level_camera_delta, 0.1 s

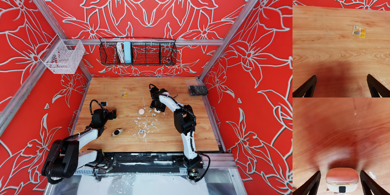R 103 837 380, 1 100 -1, 94 -1 -35, 73. L -293 794 354, 6 55 83, 100 -7 -2, 95. Camera 850, 1 86 51, 100 -1 0

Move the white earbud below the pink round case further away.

R502500502500501500501 L500500500
